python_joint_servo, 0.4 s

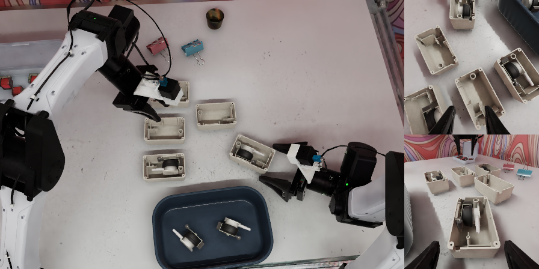R joints -9 109 19 48 -70 -40, 285 -189 33, 41 88 -24, 91 -42 -2, 77. L joints -19 135 121 -81 37 98, 383 62 99, -26 -56 -79, -91 42 1, 34. Camera 10 -15 878, 38 -2 -93, 1 -100 2
right.servo_j([-0.162, 1.910, 0.329, 0.830, -1.213, -0.696])
right.gripper.move(0.077)
left.servo_j([-0.338, 2.358, 2.117, -1.422, 0.653, 1.702])
left.gripper.move(0.034)

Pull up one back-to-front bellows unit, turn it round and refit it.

right.servo_j([-0.163, 1.913, 0.338, 0.833, -1.218, -0.703])
right.gripper.move(0.078)
left.gripper.move(0.033)
